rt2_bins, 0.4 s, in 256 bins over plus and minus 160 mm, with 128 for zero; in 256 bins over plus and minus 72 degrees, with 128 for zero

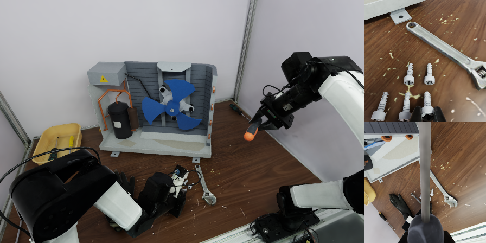R 202 -273 277, 44 35 -83, -67 -49 -56, 24. L 208 -23 30, 47 -69 -55, -83 -56 -1, 12. Camera -191 114 657, 76 -27 -59, -34 -94 0

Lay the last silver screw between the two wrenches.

0 128 128 128 128 128 128 255 128 128 127 128 128 128 183
